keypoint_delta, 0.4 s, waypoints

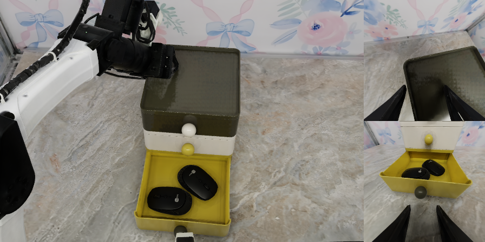R 1 739 240, -3 38 92, 100 -1 4, 50. L -52 565 596, 42 72 55, 90 -24 -38, 70. Camera 778, -1 79 61, 100 1 0

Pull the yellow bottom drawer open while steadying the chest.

R500496495494492502503491503 L500474498497491512505490507
